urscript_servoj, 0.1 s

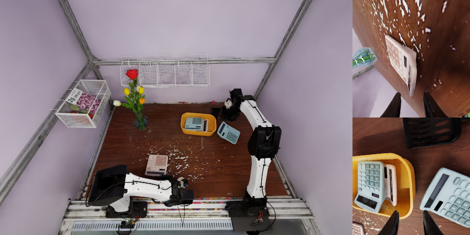R joints 1 125 117 -66 -15 17, 488 -241 135, 27 29 -92, -18 -92 -34, 34. L joints -86 89 48 -66 -44 -9, 128 131 77, 65 27 -71, -73 0 -68, 34. Camera -121 55 886, 64 0 -77, -1 -100 0
servoj([0.0238, 2.1754, 2.0334, -1.1450, -0.2629, 0.2881]) # right
rq_move(161) # right
servoj([-1.4982, 1.5567, 0.8297, -1.1497, -0.7648, -0.1594]) # left
rq_move(161) # left

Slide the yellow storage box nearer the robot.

rq_move(162) # right
servoj([-1.5222, 1.5726, 0.8016, -1.2479, -0.8037, -0.2450]) # left
rq_move(162) # left
